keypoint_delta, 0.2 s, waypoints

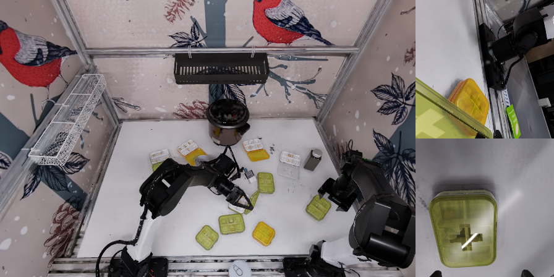R 465 788 344, 3 100 -3, 68 -4 -74, 59. L 155 788 328, 78 25 -58, -13 -84 -53, 5. Camera 872, 0 76 65, 100 1 0

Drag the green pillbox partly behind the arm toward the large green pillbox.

R500499498497501506503501499 L512500494491484487495476481
